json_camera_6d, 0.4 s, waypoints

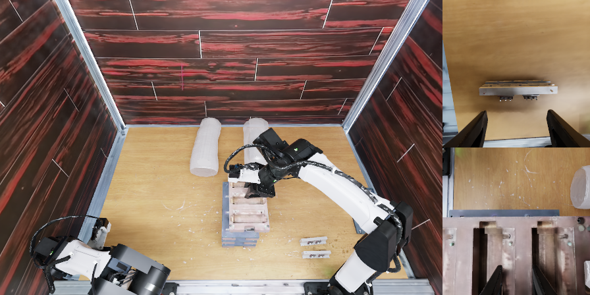R 87 139 754, -49 55 68, 1 -77 63, 28. L -380 359 784, 2 34 94, 100 2 -3, 61. Camera 890, -1 -63 -78
{"right": {"position": [0.087, 0.139, 0.754], "rotation": [-0.874, -0.316, -0.369, 0.011, -0.773, 0.635], "gripper": 0.028}, "left": {"position": [-0.380, 0.359, 0.784], "rotation": [0.030, -0.939, 0.343, 0.999, 0.021, -0.029], "gripper": 0.061}}

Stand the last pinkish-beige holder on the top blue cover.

{"right": {"position": [0.075, 0.147, 0.763], "rotation": [-0.878, -0.312, -0.364, 0.008, -0.768, 0.640], "gripper": 0.000}, "left": {"position": [-0.377, 0.369, 0.798], "rotation": [0.028, -0.939, 0.342, 0.999, 0.020, -0.028], "gripper": 0.062}}
